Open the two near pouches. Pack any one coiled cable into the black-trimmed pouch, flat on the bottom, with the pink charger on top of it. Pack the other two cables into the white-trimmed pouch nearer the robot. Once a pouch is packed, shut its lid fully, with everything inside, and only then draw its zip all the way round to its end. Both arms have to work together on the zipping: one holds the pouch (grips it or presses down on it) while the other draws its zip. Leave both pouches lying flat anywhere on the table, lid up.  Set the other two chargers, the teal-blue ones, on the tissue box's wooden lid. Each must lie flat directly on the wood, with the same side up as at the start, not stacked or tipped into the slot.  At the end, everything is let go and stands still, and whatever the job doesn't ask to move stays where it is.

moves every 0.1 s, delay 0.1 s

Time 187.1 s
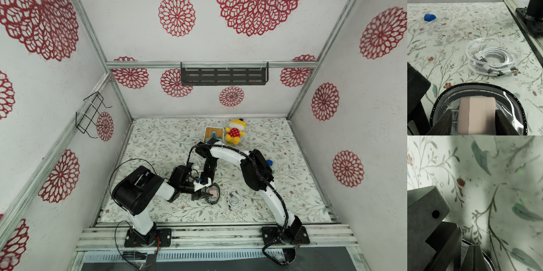C550 R502712342478585452515551585000 L512709332592539502502500400044

R508501516501502499500 L474553477480493521500
R517507515501503498500 L474553478480493521500
R521508519502504498500 L473553478480493521500
R522508517505506499500 L473553478480493521500
R519504513508506501500 L473553477480493521500
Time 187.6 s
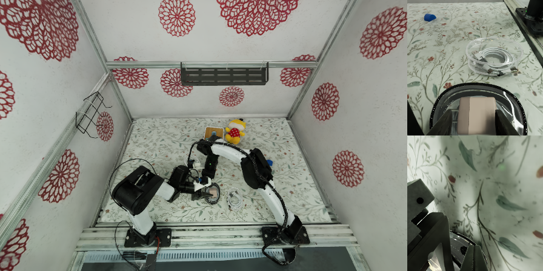C550 R506714346478585453519551584000 L512709332592539502502500400044

R515499509510505502500 L473553477480493521500
R505493512510504503500 L473553477480493521500
R503492512509504503500 L473553478480493521500
R505496511508505502500 L473553478480493521500
R509498510507506501500 L474553478480493521500
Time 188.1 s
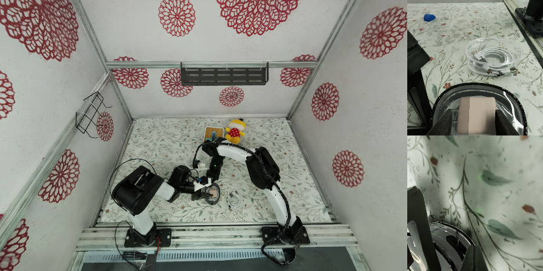C550 R511716345476588458522547586000 L512709332592539502502500400044

R509495512508506502500 L473553478480493521500
R508494512508506502500 L473554477480493521500
R504494512508505502500 L473554477480493521500
R501493512507503502500 L473553478480493521500
R499494512506502502500 L474553478480493521500
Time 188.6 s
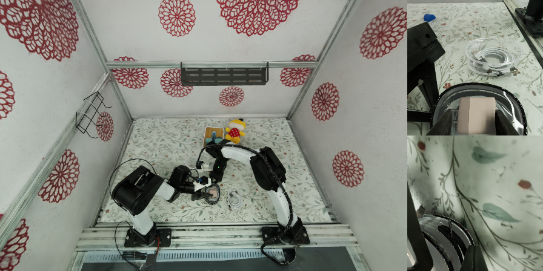C550 R514716345475589463526543586000 L512709332592539502502500400044

R499494510505502502500 L473553478480493521500
R500494510504502502500 L473554477480493521500
R500494509504502502500 L473554477480493521500
R500493509504502502500 L473553478480493521500
R500493509504502502500 L474553478480493521500
R500493509504502502500 L473553478480493521500
R500493509504502502500 L473554477480493521500
R500493508504502502500 L473554477480493521500
R500493508504502502500 L473553478480493521500
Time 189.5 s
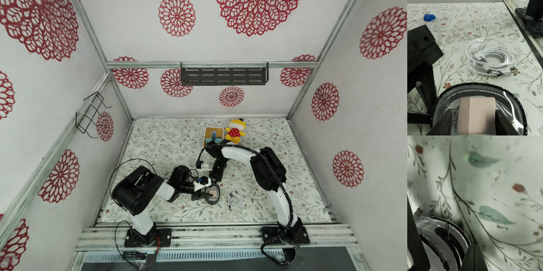C550 R513716346474590464526542587000 L512709332592539502502500400044

R500493508504502501500 L474553478480493521500
R500492509504502502500 L474553478480493521500
R500492509504502502500 L473554477480493521500
R500492509504502502500 L473554478480493521500
R500492509504502502500 L473554478480493521500
R500492509504502502500 L473553478480493521500
R500493508503501501500 L473554477480493521500
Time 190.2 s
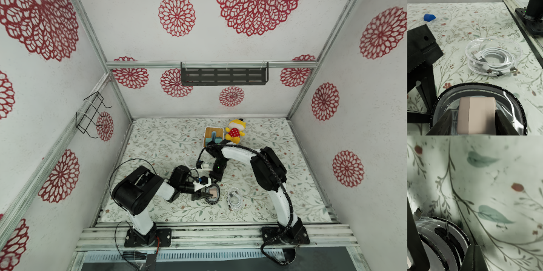C550 R513716346473590465527542587000 L512709332592539502502500400044

R500496505 L473554477480493521500
R500499503 L473553478480493521500
L474553478480493521500
L473553478480493521500
L473554477480493521500
L473554477480493521500
R495508493497499500500 L473553478480493521500
R491516485493498500500 L474553478480493521500
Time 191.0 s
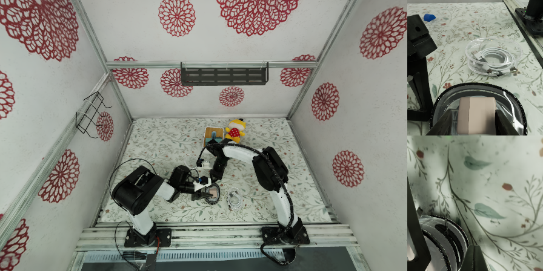C550 R514714348472590467527540587000 L512709332592539502502500400044

R492514481491497499500 L473553478480493521500
R494512480490496499500 L473554477480493521500
R493510481490494498500 L473554477480493521500
R491508483490493499500 L473553478480493521500
R490509485490493499500 L474553478480493521500
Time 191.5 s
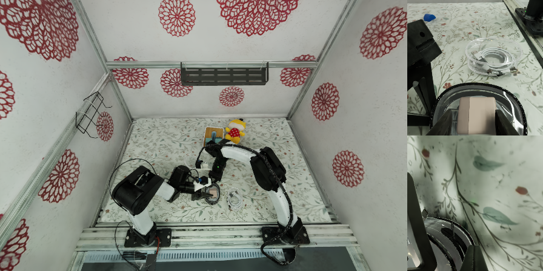C550 R512715345474589462525544586000 L512709332592539502502500400044

R491510484489493499500 L474553478480493521500
R492511484489493499500 L473554477480493521500
R492510484489492499500 L473554478480493521500
R491510484489492499500 L473553478480493521500
R491510483489493499500 L473553478480493521500
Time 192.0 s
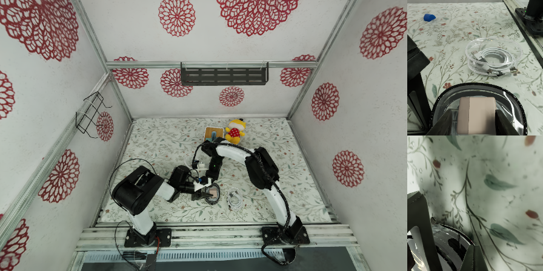C550 R508715345476587456520549585000 L512709332592539502502500400044

R490511484490494499500 L473554477480493521500
R488511484491495500500 L473554477480493521500
R487511483493496500500 L473553478480493521500
R488511482494498500500 L474553478480493521500
R492511484494498500500 L473553478480493521500
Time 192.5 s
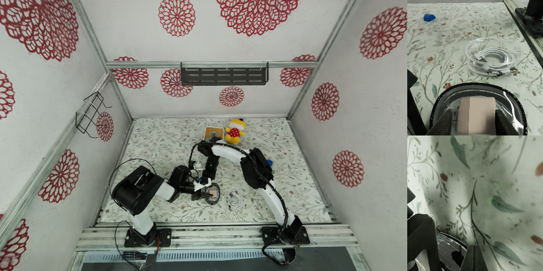C550 R504715344477585453515551585000 L512709332592539502502500400044

R494511482494499499500 L473554477480493521500
R495510481494499498500 L473554477480493521500
R497510482494499498500 L473553478480493521500
R499509486495499498500 L474553478480493521500
R502507491496499498500 L473553478480493521500
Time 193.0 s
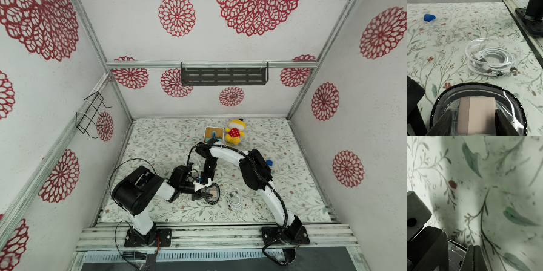C550 R502716342478585452514551585000 L512709332592539502502500400044

R502507492496500498500 L473554477480493521500
R502507492496500498500 L473554477480493521500
R502507492496500498500 L473553478480493521500
R502507492496500498500 L474553478480493521500
R502507492496500498500 L474553478480493521500
R502507492496500498500 L473554477480493521500
R502506492496500498500 L473554477480493521500
R503506493496500498500 L473553478480493521500
R503506494497499498500 L474553478480493521500
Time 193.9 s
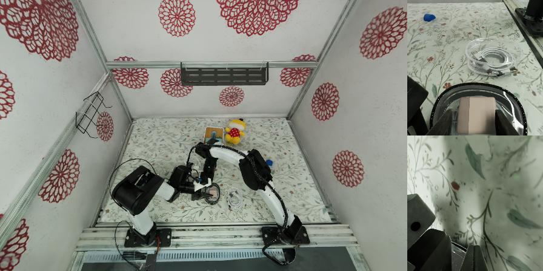C550 R502716342477584451514552584000 L512709332592539502502500400044

R503506494497499498500 L473553478480493521500
R503506494497499497500 L473554477480493521500
R503506494498499497500 L473554477480493521500
R503506494498499497500 L473553478480493521500
R503506494498499498500 L474553478480493521500
R503506495498499497500 L474553478480493521500
R503506495498499498500 L473554477480493521500
R503506495498499497500 L473554477480493521500
R503506495498499497500 L473554478480493521500
R503506495498499497500 L474553478480493521500
R503506495498499497500 L474553478480493521500
R503506495498499498500 L473554477480493521500
R503506495498499498500 L473554478480493521500
R499502500498499498500 L473553478480493521500
R495498504498499498500 L473553478480493521500
R499496510499501498500 L473554477480493521500
R504494515501502499500 L473554477480493521500
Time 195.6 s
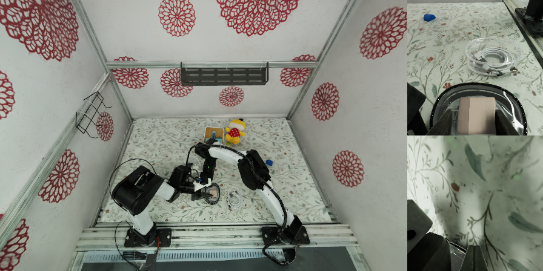C550 R501716342479583449516554583000 L512709332592539502502500400044

R511492518503504500500 L473553478480493521500
R513492522505505501500 L474553478480493521500
R510493522506504502500 L474553478480493521500
R513495518505502500500 L473554477480493521500
R513493514504499499500 L473554478480493521500
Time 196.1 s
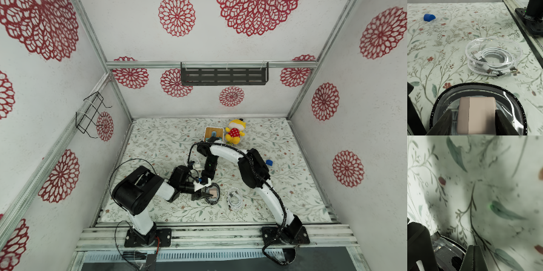C550 R505717345479583449520555581000 L512709332592539502502500400044

R513493511503498498500 L473554478480493521500
R513493509503497498500 L473553478480493521500
R513495508502497498500 L473554477480493521500
R511497509502496498500 L473554477480493521500
R511498509501496498500 L473553478480493521500
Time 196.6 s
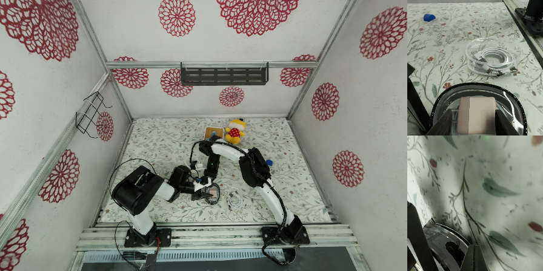C550 R509716345484584448521555581000 L512709332592539502502500400044

R510500509501496498500 L474553478480493521500
R509501508501497499500 L474553478480493521500
R507501508 L473554477480493521500
R504499509503499501500 L473554478480493521500
R503499509503499501500 L473553478480493521500
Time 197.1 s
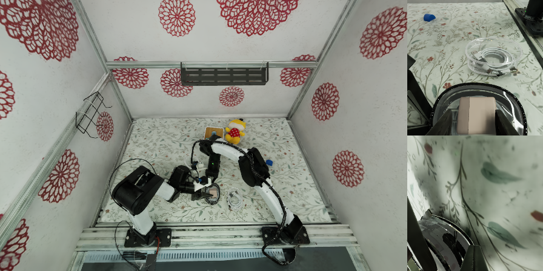C550 R511716345487583446520556581000 L512709332592539502502500400044

R502499509503499501500 L473553478480493521500
R502499509503499501500 L473554477480493521500
R502499509503499501500 L473554477480493521500
R502499509503499502500 L473553477480493521500
R501499510503499502500 L474553478480493521500
R501499509503500502500 L474553478480493521500
R500499508503500501500 L474553478480493521500
R501499507 L473554478480493521500
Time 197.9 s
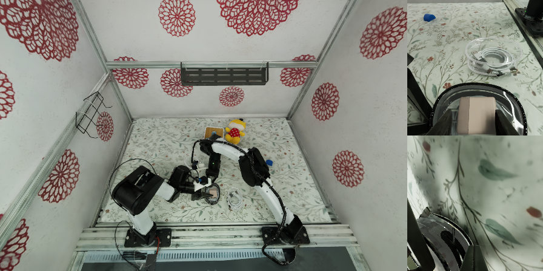C550 R511716346487583446520555581000 L512709332592539502502500400044

R500499507 L473554478480493521500
R500499507 L473554477480493521500
R500499507 L473554477480493521500
R500499507 L473554477480493521500
R500499506 L474553478480493521500
R500499506 L474553478480493521500
R499499505 L473553478480493521500
R499499504 L473554478480493521500
R499499504 L473554477480493521500
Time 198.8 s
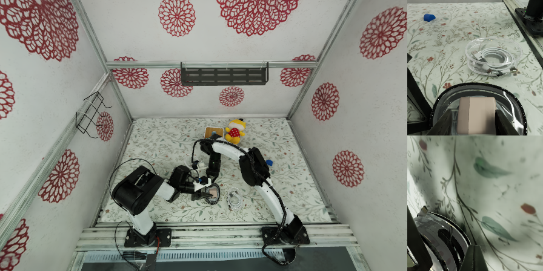C550 R512716346488584447520554581000 L512709332592539502502500400044

R499499503 L473553478480493521500
R499499503 L473553478480493521500
R499499503 L474553478480493521500
R499499504 L473554477480493521500
R497495500502500502500 L473554477480493521500
R496491497504501502500 L473554478480493521500
R495492496503501502500 L474553478480493521500
R495491495 L474553478480493521500
R490488497503501503500 L473554477480493521500
R488488496503501503500 L473554478480493521500
R486489495502500503500 L473553478480493521500
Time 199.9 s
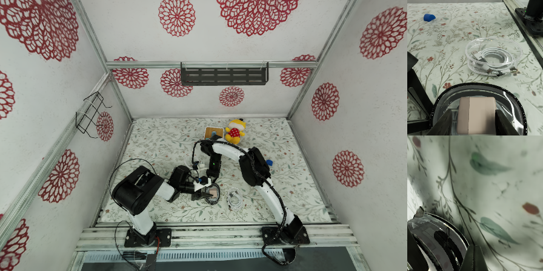C550 R512717346488584447522555581000 L512709332592539502502500400044

R485491495502500503500 L474553478480493521500
R484491496502500503500 L473554477480493521500
R484492497502501503500 L473554477480493521500
R486493495501501503500 L473554477480493521500
R488495492 L474553478480493521500
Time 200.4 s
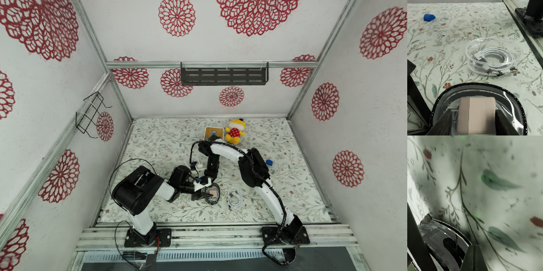C550 R509716345488585448521553582000 L512709332592539502502500400044

R489495491 L474553478480493521500
R489494489 L474553478480493521500
R489493488 L473554478480493521500
R488491488 L473554478480493521500
R488489488 L473554477480493521500
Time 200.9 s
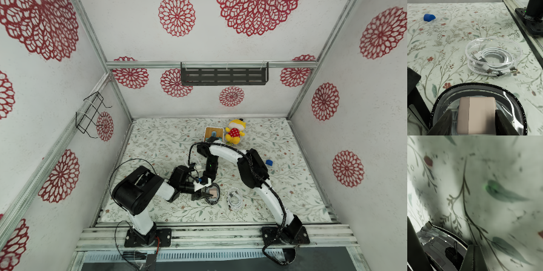C550 R508717344488585449522553582000 L512709332592539502502500400044

R487489487 L473554477480493521500
R489490488500500502500 L473554478480493521500
R490491488 L474553478480493521500
R491491489 L474553478480493521500
R491491489 L473554477480493521500
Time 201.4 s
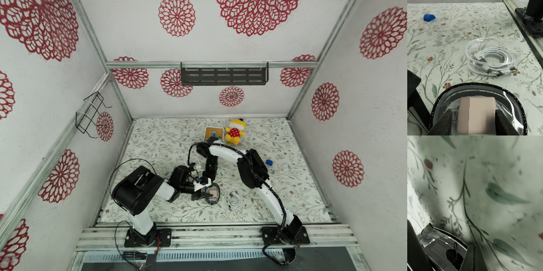C550 R508717344488585449523552582000 L512709332592539501502500400044

R491491489 L473554478480493521500
R491491489 L473554478480493521500
R491491489 L474553478480493521500
R491491489 L473554477480493521500
R491491489 L473554477480493521500
R492491489498499502500 L473554478480493521500
R493491490497499502500 L474553479480493521500
R494491491497500503500 L473554479480493522500
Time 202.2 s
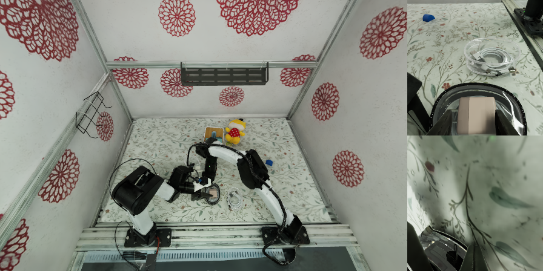C550 R507717343489586451522550584000 L512709331592539501501500400044

R494491491497500503500 L473554479480493522500
R494491491497500503500 L473554479480493522500
R497490500498500504500 L473554479480493522500
R500488509499500506500 L473554479480493522500
R504485516501501508500 L473554479480492522500
R508481523502502509500 L473554479480492522500
R517473523507508509500 L473554479480493522500
R527466525512514509500 L473554479480492522500
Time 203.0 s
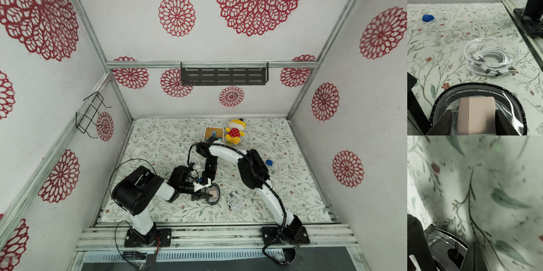C550 R508715345484586451520551583000 L512709331592539501501500400044

R533462523516518509500 L476545482482493519500
R530463527520520510500 L480535486485493516500
R527472527521519505514 L483526489487493514500
R527482526521519499510 L486517492490494511500
R528488524521519493516 L491509496493495508500
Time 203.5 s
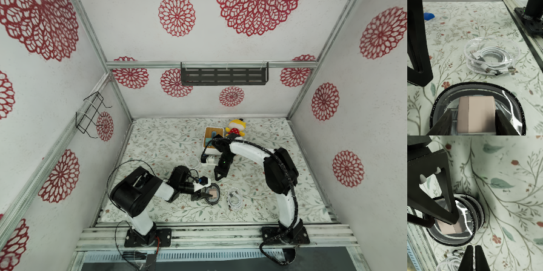C550 R520701345470591470534539585011 L511708331591541502502499400044

R532490522521520490508 L495500500496496504500
R535489521522521489516 L498492504499497500500
R536487520522521489511 L499482508502497497500
R535487521522521489516 L491473510503498497500
R531488521520519490511 L484468511503498497500
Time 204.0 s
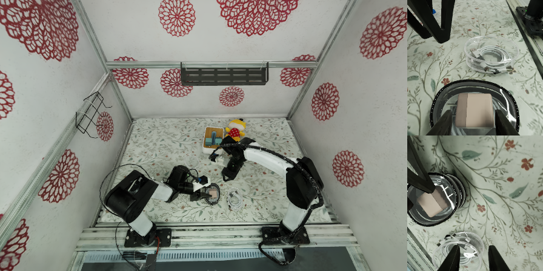C550 R532696345478597494555517582034 L510706331591542503505497400044

R526491520517516491506 L480469510502499498500
R518495519513512494500 L487480504
R512497519510509496500 L489488500
R507498518508506497500 L489490499
R505498517507504498500 L488487502
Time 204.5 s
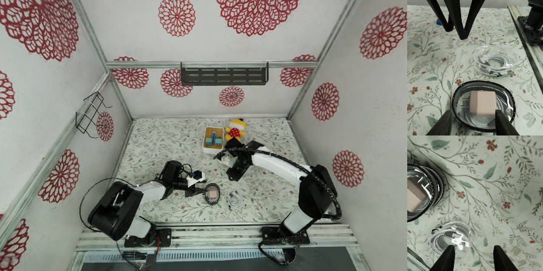C550 R538694345485599506564505576039 L504699333591541505507496400044

R504498516507503499500 L490484503503502499500
R504498515506503499500 L492485502503502499500
R504498515506503499500 L493487502502502499500
R504498515506503499500 L493487503
R503497515506503500500 L493487503502501498500
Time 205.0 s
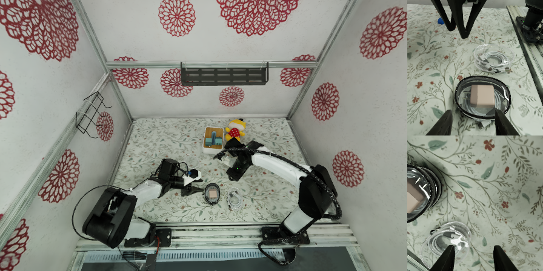C550 R538694346485599506565505576039 L500695333591541505507496400044

R503497515506503500500 L494487503503501498500
R503497515506503500500 L496489502503502498500
R504497515506503499500 L498490503503502498500
R504498515506503499500 L500491504503501498500
R503498513505502500500 L500491504503501498500
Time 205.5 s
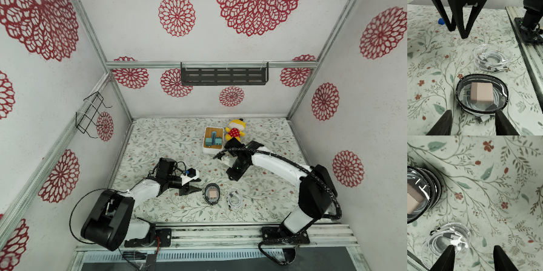C550 R538694346486599507565504576039 L498694333591541504507496400044

R503498512505502500500 L500491504503501499500
R503498512505502500500 L501491504503501499500
R504498511504502500500 L501491505503501498500
R504498511504502500500 L501491505504500498500
R504498511504502500500 L501491505504500498500
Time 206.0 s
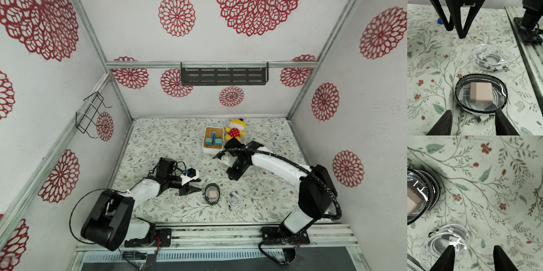C550 R538694347485599508565503576039 L498694333591541504506496400044

R504498511504502499500 L501491505504500498500
R504498510504502499500 L501491505503500498500
R504498510504502499500 L501492505503500498500
R504497510504502500500 L501492505503500498500
R504497510504502500500 L501492505503501498500
R503498510504502500500 L500492505503501498500
R503498510504502500500 L500493504503500498500
R504498510504502500500 L500494504
R504498510503502500500 L501494504
R504498510504502500500 L500494503
R504497510504502500500 L500495503
R504497510504502499500 L500495503
R504497511504502499500 L500495503
R503497510504502500500 L500495503
R503498510503502500500 L500495503
R503498510503502500500 L500495503
R503497510504502500500 L500495503
R504498511504502499500 L500495503
R504498511504502499500 L500496503
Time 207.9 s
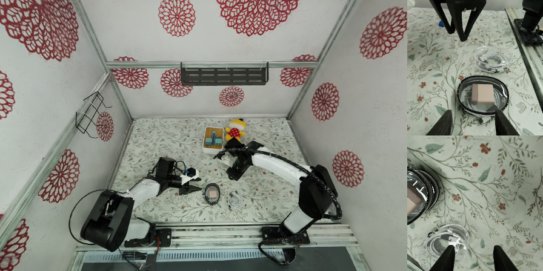C550 R538694347485599509565503576039 L498693334591540505506498400044

R503497510504502500500 L501497502
R503498510503502500500 L501497502
R503498510503502500500 L501498501
R503497510504502500500 L501498501
R504497511504502499500 L501498501
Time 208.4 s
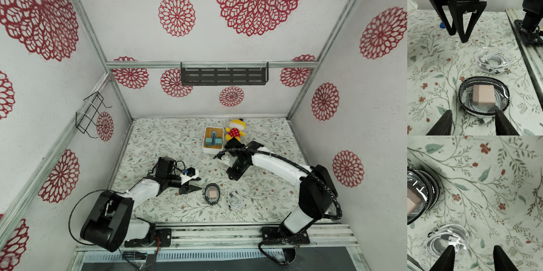C550 R538694347485599509565503576039 L498693334592540505506498400044

R504498511504502499500
R503498510504502499500
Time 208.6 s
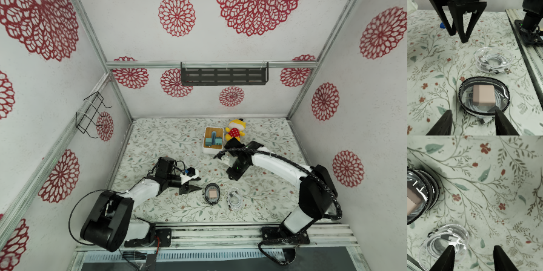C550 R538694347485599509565503576039 L498693334592540505506498400044

done
